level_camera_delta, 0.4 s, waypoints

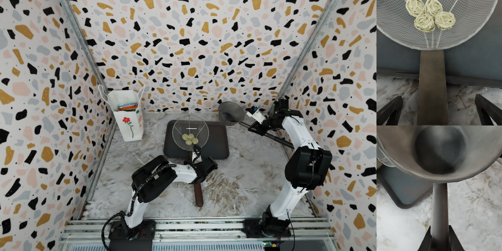R 354 703 573, -47 78 40, 67 3 74, 18. L 55 867 455, -5 65 76, 100 -2 8, 92. Camera 901, 1 77 64, 100 -2 0

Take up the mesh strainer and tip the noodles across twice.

R500500500501500500482 L493515505501498504501
